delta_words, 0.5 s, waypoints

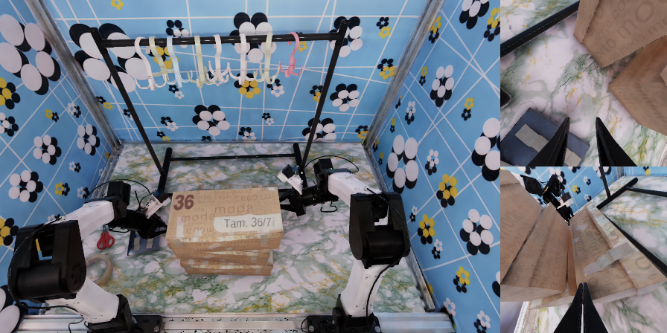R 81 740 450, -91 42 -2, 21 50 84, 0. L -300 819 413, 54 81 22, 68 -27 -68, 35. Camera 879, -1 77 64, 100 1 0

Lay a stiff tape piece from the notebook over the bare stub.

R right 3 down 13 away 2 tipaway 1 tipright 3 L left 57 down 5 near 31 tipnear 10 ccw 35 tipleft 17 open 1
